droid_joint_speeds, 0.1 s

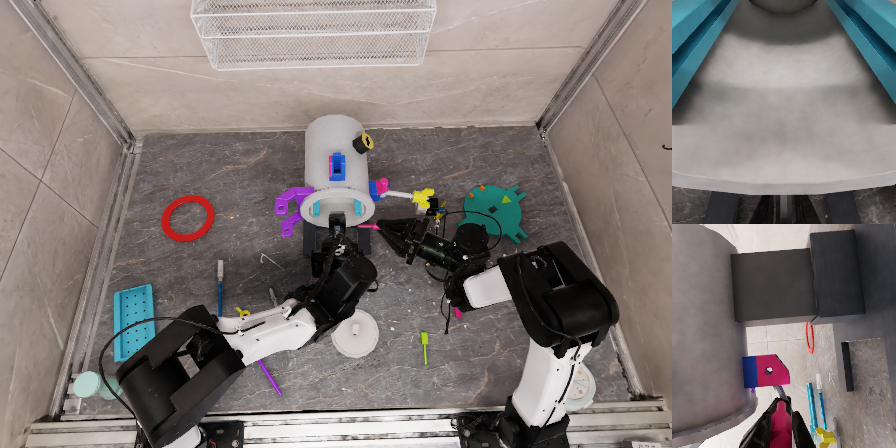R joints 14 118 37 78 -46 92, 397 -84 105, 50 86 -5, -9 0 -100, 13. L joints -51 108 54 22 -46 -25, 378 14 108, 92 -2 -38, -2 -100 1, 11. Camera 33 30 838, 45 -2 -89, -4 -100 0

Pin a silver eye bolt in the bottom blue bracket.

[0.09, 0.03, 0.22, -0.27, 0.10, 0.02, 1.00, 0.00, 0.00, 0.00, 0.00, 0.00, 0.00, 1.00]
